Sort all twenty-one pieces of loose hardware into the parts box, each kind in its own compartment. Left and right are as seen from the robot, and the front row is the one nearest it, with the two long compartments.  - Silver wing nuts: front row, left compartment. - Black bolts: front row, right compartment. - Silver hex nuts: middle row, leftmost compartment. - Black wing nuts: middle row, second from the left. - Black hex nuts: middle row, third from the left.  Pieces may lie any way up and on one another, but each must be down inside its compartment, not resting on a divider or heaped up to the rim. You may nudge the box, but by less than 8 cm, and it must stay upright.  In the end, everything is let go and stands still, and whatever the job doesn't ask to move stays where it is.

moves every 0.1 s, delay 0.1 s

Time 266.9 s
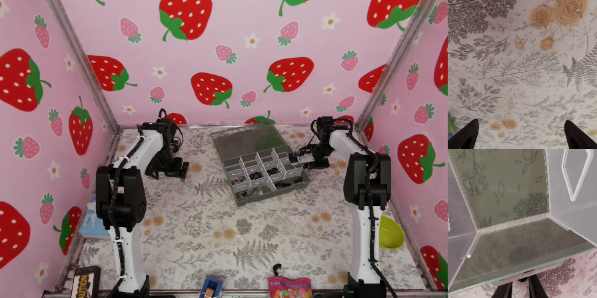C551 R583724410488598518489481598020 L446703380499600500599501489096

R501499501501500500488
R501498501501500500488
R501499501501500500488
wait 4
R501494499
R501490498
R503470494
R505449492
R507428489
R509409490503499500490
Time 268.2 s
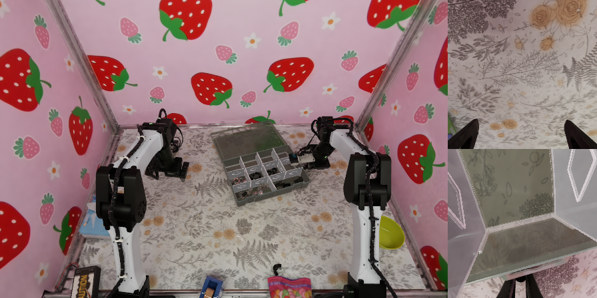C551 R583722408488598515489483598013 L446703380499600500599501489096

R502417486502500499490
R493436477499500498490
R471465460490501494490
R454482450485502491490
R443488449485502490490
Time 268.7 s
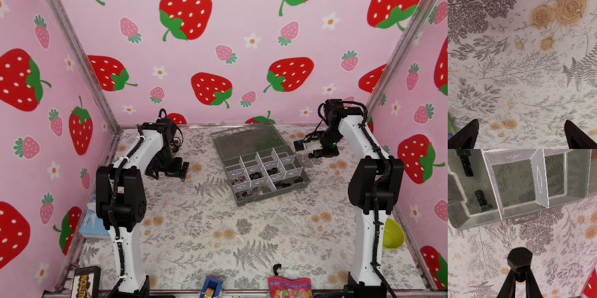C551 R581700404491598515489484598013 L446703380499600500599501489096

R446487450486503489490
R469492466492505492490
R487498480497506495490
R503515492500506497490
R506529498502505498490
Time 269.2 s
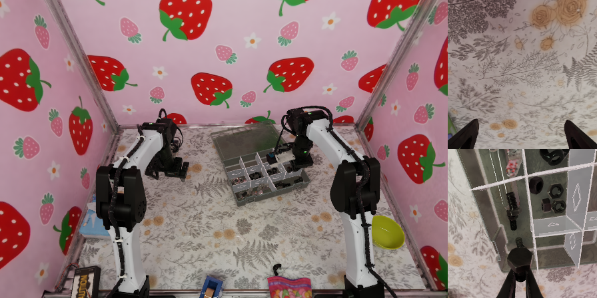C551 R561704391500600500486500599013 L446703380499600500599501489096

R504532500503503499490
R503528502504502500490
R502514505505502501490
R502504507504502502490
R502496507504502502490
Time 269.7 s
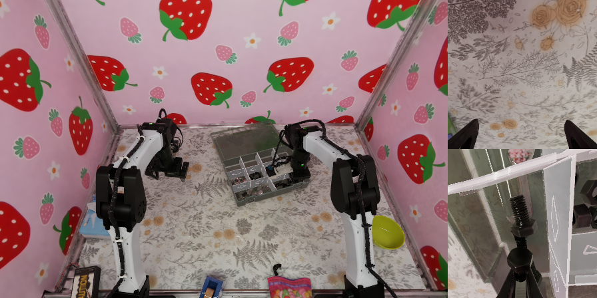C551 R563718388502600498488503599013 L446703380499600500599501489096

R502494504502502502490
R502494501
R501494499
R501493499
R501494499
R501494499
R500494499
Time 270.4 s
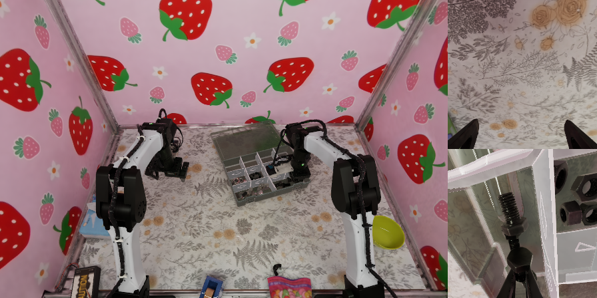C551 R563718390501600500490500599013 L446703380499600500599501489096

R499494498
R499494498
R499494499
R500495499
R500497499
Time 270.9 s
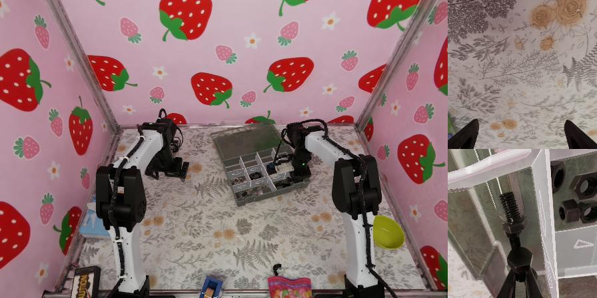C551 R563717389500600500490500600013 L446703380499600500599501489096

hold
hold
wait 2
R500501500500500500514
R500501500500500500506
hold
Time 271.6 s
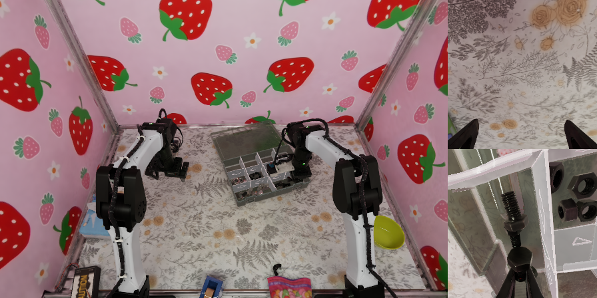C551 R563716389500600500490500600018 L446703380499600500599501489096

hold
hold
hold
hold
R500495500
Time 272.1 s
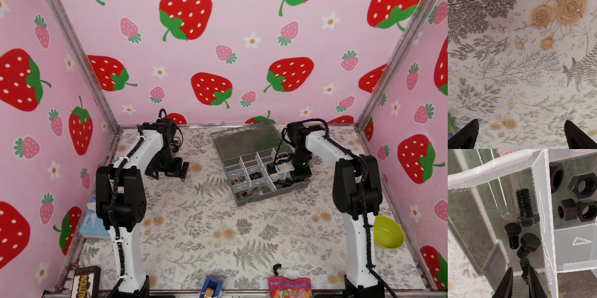C551 R563716389500600500490500600019 L446703380499600500599501489096

R500490500
R500471500
R499454500
R495451491501496500500
R491458477499492499500
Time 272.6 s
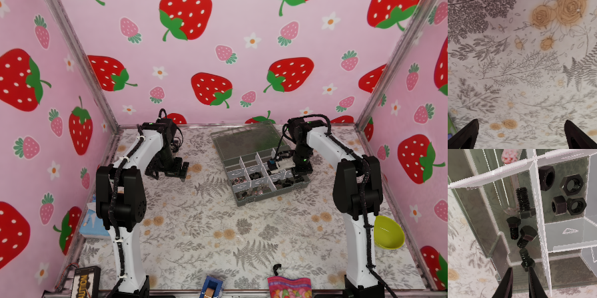C551 R563709390500600501490499600019 L446703380499600500599501489096

R484477450495484498500
R476494432493476498500
R469504419492470498508
R467504423495467499508
R466503429497467501511
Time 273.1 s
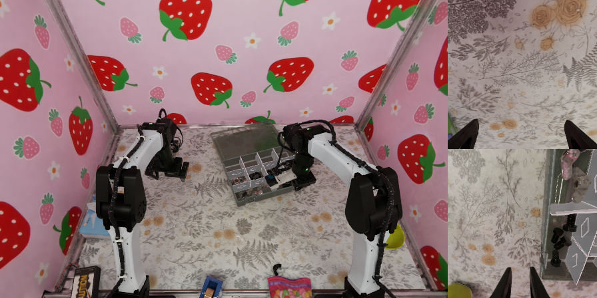C551 R556700366502600495469505595024 L446703380499600500599501489096

R466503430497467502507
R466506429496468502508
R467509426496468502505
R468519424495469502500
R469528423494469502500
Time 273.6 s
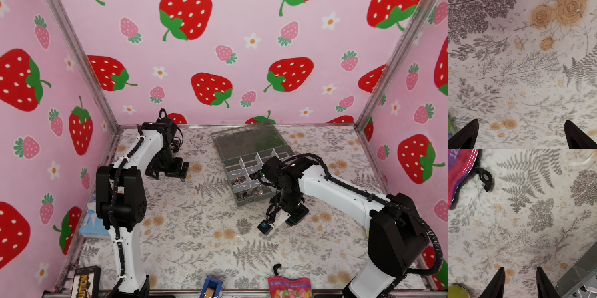C551 R544700334503600492432508573037 L446703380499600500599501489096

R473535435495475502500
R477539448496480503500
R483530471498489503500
R487521487499495503500
R490511499
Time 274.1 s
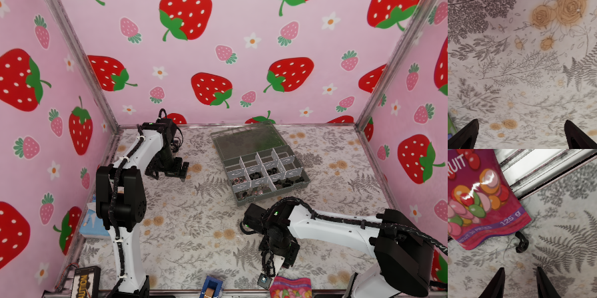C551 R536711310506599487413511548037 L446703380499600500599501489096

R494509500
R498508499
R500508498
R501507497
R501507497
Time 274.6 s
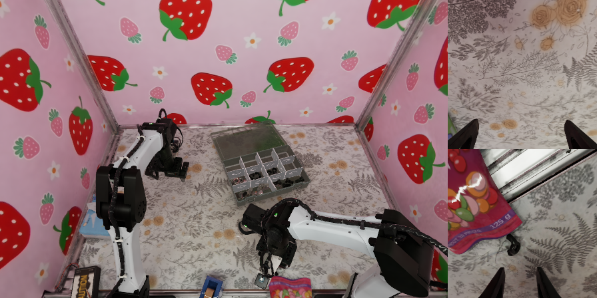C551 R534712311502599488412507548037 L446703380499600500599501489096

R501507497
R501506498
R501505499
R500502499
hold
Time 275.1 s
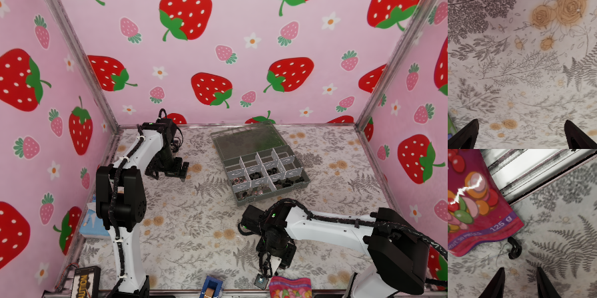C551 R534713310504599487413510548037 L446703380499600500599501489096

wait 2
R505505500500502500500
R509511500500504499500
R511523498500504499500
R508530498501504500500
R503525501502503502500
